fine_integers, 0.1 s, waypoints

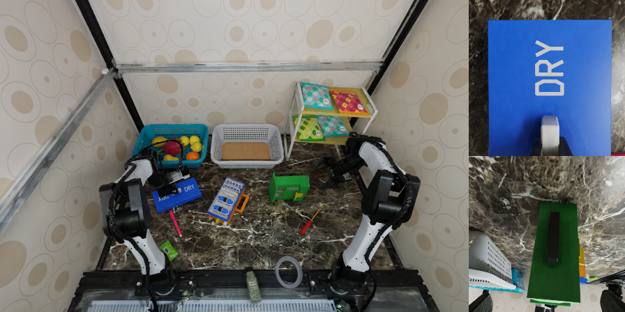R 365 -294 140, 4 60 -80, -99 -6 -10, 88. L 346 320 70, 14 -34 -93, -89 -45 3, 12. Camera -122 65 875, 64 0 -77, 0 -100 0
36483,-29364,14032,-19082,17494,5321,8781,34597,31986,6976,24598,-15046,4472,1195

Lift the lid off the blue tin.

36488,-29309,14074,-19056,17474,5371,8680,35013,32123,6365,23575,-15951,5005,0
